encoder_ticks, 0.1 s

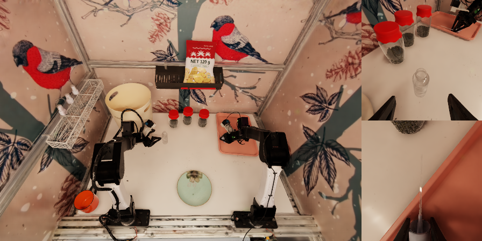R joints -1 124 79 -18 -30 -27, 479 -226 22, 38 49 -78, 59 -78 -20, 25. L joints 6 101 52 6 54 36, 416 211 128, 50 -75 -42, -83 -56 1, 66. Camera -153 78 916, 66 -1 -75, 1 -100 3
2039,3463,2946,1840,1708,1740,25,2119,3197,2639,2119,2664,2461,66

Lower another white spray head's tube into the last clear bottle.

2035,3452,2931,1830,1694,1749,10,2119,3197,2639,2119,2664,2461,66
